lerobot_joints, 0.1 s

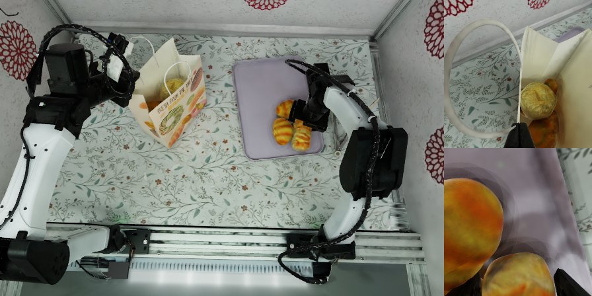R joints 4 120 87 -60 -1 24, 385 -272 32, -1 1 -100, -32 -95 0, 70. L joints -3 82 76 -35 21 18, 401 221 275, 69 -41 -60, -52 -85 -2, 2. Camera 35 1 874, 29 0 -96, 2 -100 1
{"right_j1.pos": 3.8, "right_j2.pos": 120.3, "right_j3.pos": 87.4, "right_j4.pos": -60.1, "right_j5.pos": -0.9, "right_j6.pos": 23.8, "right_grip.pos": 76, "left_j1.pos": -3.0, "left_j2.pos": 82.1, "left_j3.pos": 76.1, "left_j4.pos": -34.7, "left_j5.pos": 21.4, "left_j6.pos": 18.0, "left_grip.pos": 2}

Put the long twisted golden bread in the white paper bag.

{"right_j1.pos": 3.7, "right_j2.pos": 120.7, "right_j3.pos": 87.5, "right_j4.pos": -59.9, "right_j5.pos": -0.8, "right_j6.pos": 23.6, "right_grip.pos": 75, "left_j1.pos": -3.0, "left_j2.pos": 82.1, "left_j3.pos": 76.1, "left_j4.pos": -34.7, "left_j5.pos": 21.4, "left_j6.pos": 18.0, "left_grip.pos": 0}
